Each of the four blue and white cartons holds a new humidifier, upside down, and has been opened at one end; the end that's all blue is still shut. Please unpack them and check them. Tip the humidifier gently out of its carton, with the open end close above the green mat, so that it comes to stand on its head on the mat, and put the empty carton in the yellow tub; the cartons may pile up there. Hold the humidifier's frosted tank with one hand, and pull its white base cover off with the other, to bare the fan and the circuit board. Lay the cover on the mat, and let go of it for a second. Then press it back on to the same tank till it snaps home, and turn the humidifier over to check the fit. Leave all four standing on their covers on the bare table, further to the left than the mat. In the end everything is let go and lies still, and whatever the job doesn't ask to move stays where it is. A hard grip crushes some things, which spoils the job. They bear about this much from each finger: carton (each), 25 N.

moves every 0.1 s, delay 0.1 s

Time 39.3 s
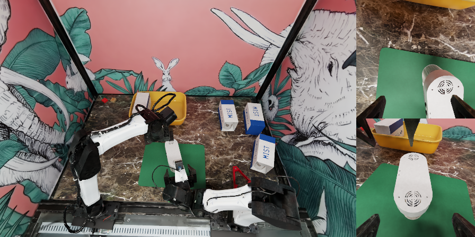C553 R500694323484546587598498520095 L479689356502599514599496512090

L525489473489496497500
L520490476491497498500
L515491478491497498500
L510490481492496499500
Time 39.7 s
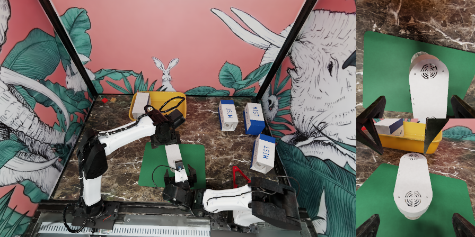C553 R500694323484546587598498520095 L488689350505600507599494514090

L510490483492497499500
L510490483493498499500
L507490485494498499500
L504490487494498500500
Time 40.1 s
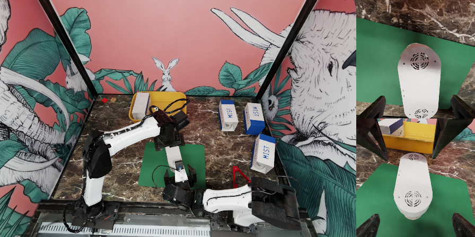C553 R500694323484546587598498520095 L493689346506600501598494517090

L504489488495498499500
L504490489495498499500
L504490488496499500500
L504490490496499500500
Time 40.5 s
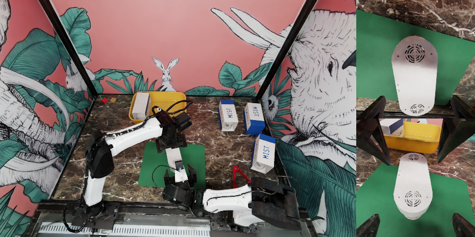C553 R500694323484546587598498520095 L495689343507600498598494518090

L501490492497499500500
L498490494497499500500
L496489495
L496489495
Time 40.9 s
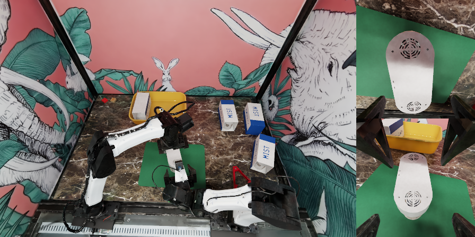C553 R500694323484546587598498520095 L496689343507600497598493518090

L496489496
L497491497
L497494498
L497496498
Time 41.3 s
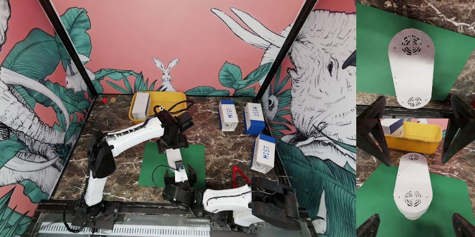C553 R500694323484546587598498520095 L496687342507600495598494518090

L498497500
L500497501
L500497501
L501497501
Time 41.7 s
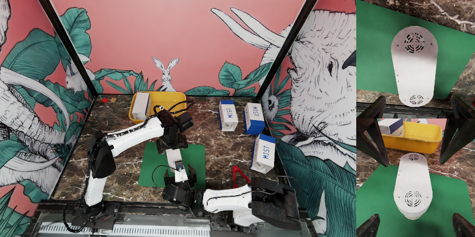C553 R500694323484546587598498520095 L495687341506600494598495518090

L501498501
L501498501
L501498501
L501498501
L501498501
L501498501
L500498501
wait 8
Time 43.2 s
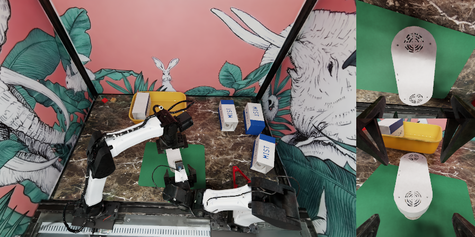C553 R500694323484546587598498520095 L496686341507600495598494518090

hold
R492494505504499505500 L501505500500499500504
R483489511509497511500 L502509500
R485503516511498509500 L502519498498499502500
R490514520512498505500 L500527496497499505500
R494516521511500504500 L499530495496499506500
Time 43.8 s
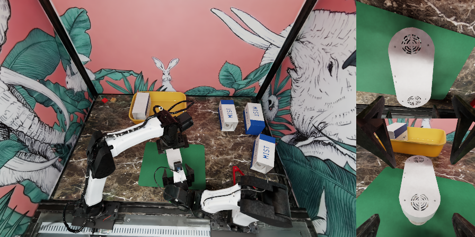C553 R498698325480540589598500522095 L496687342508600495598493519093

R493509519510499505500 L499534494496499507500
R490500517510499508500 L498537493495499507500
R491498515509499508500 L498537493495499508500
R494499513507499507500 L498533494495499507500
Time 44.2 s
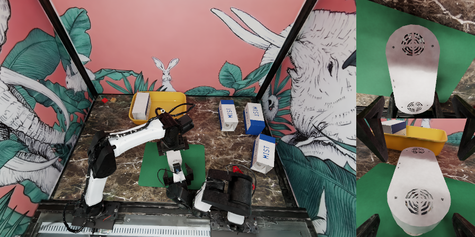C553 R498707329481535592597495522095 L496691341506600494598495520093

R495498511506500506500 L499529495496499506500
R496497509505500505500 L498527494496500506500
R496499508504500504500 L497527494496500506500
R497500509504500503500 L497527493496500507500
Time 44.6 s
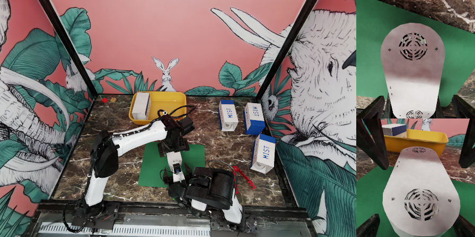C553 R497709332480530593597497522095 L497695341505600493598496521093

R497501509503500502500 L497528493496500507500
R497501509503500502500 L497527493496500507500
R495497507503500503500 L496525494496500506500
R496496506502500503500 L495523494496500506500
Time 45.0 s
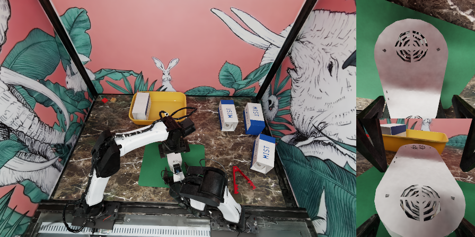C553 R497711333480529594597496522095 L497697340504600493598498521093

R496495505502500503500 L495521495496500506500
R497495505 L495520495496500506500
R497496505 L495520495496500506500
R498497505 L495520495496500506500
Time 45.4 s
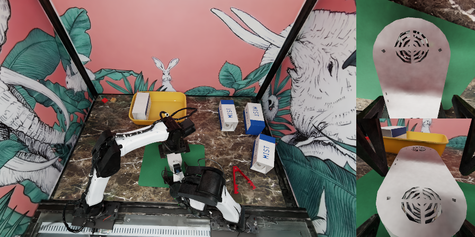C553 R497711333479527594597497522095 L497698340503600492598498521093

R498498504 L496517495497500505500
R499500502 L496510496498500503500
L498503497
hold
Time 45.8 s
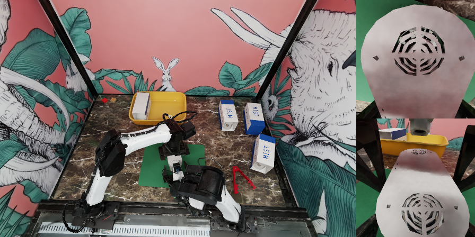C553 R496710334479526594598498522095 L496702339499599489598503521093

hold
R500500500500500500460 L500499499500500500460
R500500500500500500460 L500499500500500500460
R500500500500500500460 L500499500500500500460
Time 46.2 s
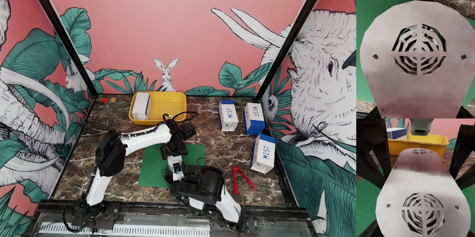C553 R497710334480526595598498521061 L496702339498599489598504521070

R498500499500499500460 L501499500500500500460
R498500499500499500460 L501499500500500500460
R498500499500499500460 L501499500500500499460
R498500500
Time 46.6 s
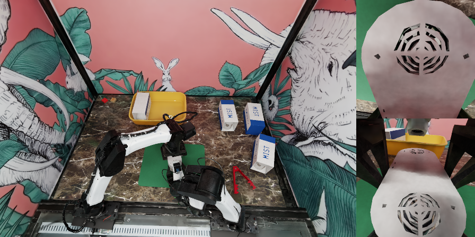C553 R497710334480526595598498521061 L496702339498599489598504521070

R499500500
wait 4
R503512497496498494490
R506523494494497489490 L500500500
R508527493493496487490
R510533491491496484490 L499499501
R512539490489495481490 L499498500
R514542489488495479490 L499497500
R516545487487494477490 L499496500499500500490
R517548487487494476490 L499496500
R518550486486494475490 L500493501498500499490
R519553485485493474490 L500490501497500499490
R519553485485493473490 L500490500497500499490
R519553485485493473490 L501487499496500499490
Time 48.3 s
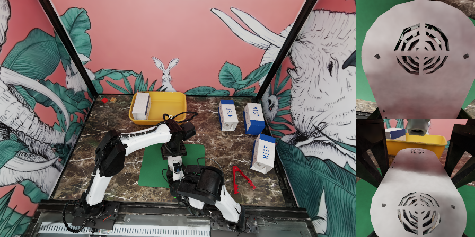C553 R497710334480526595598498521061 L496702339498599489598504521070

R519553485485493473490 L500486499495500499490
R519553485485493473490 L500488500496501499490
R519553485485493473490 L499493499497501500490
R519553485485493473490 L500497499
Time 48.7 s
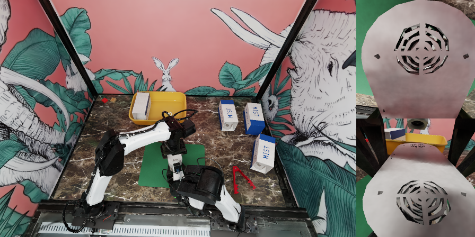C553 R497710334480526595598498521061 L496699339500599487598503521070

R519553485485493473490 L500497500
R519553485485493473490 L499497500
R519553485485493473490 L499497500
R519553485485493473490 L500497500
R519553485485493473490
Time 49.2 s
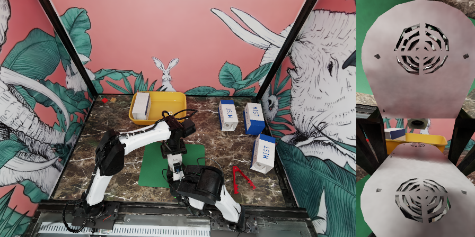C553 R497710334480526595598498521061 L496699339499599486598504521070

R519553485485493473490
R519553485485493473490
R519553485485493473490
R519553485485493473490
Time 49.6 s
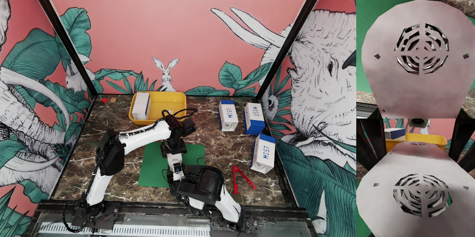C553 R497710334480526595598498521061 L496698339499599485598504521070

R514540489489495480490 L501493503502500500490
R509528493493496486490 L501484506505501500490
R504515496496498492490 L489480504506501499490
R500502499499499499490 L475480501507502499490
R501503499 L459485496506501500490
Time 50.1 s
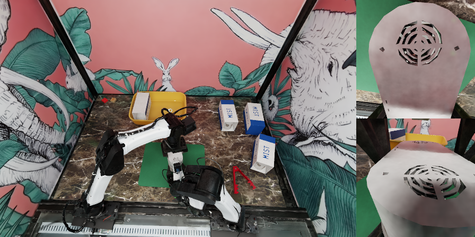C553 R497710334480526595598498521061 L496695339501599485598502519070

R501505499498499497490 L453485497507500499490
R502505499 L447489497506498499490
R505505500 L455494494503497503490
R507505500498503499490 L451507491501496506490
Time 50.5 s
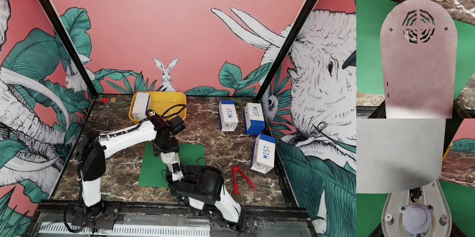C553 R493710333473526593596497528061 L486691338509599493598493516070

R513506502498506498490 L449517491500495506490
R516505503499507498490 L451530489499495507490
R515505503499507498490 L452541486496493511490
R515505503499507498490 L451549484493492516490
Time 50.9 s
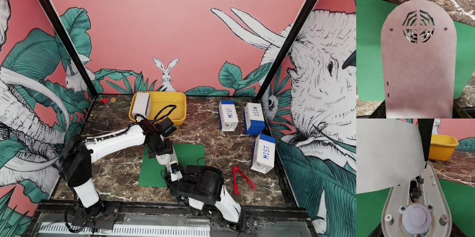C553 R493710333472527592596498529061 L483694338517599498598483512070

R515505502500507497490 L451547483492491519490
R514504503500506497490 L448549479490491521490
R514504503500506497490 L447547479489492523490
R514504503500506496490 L446544478488492524490
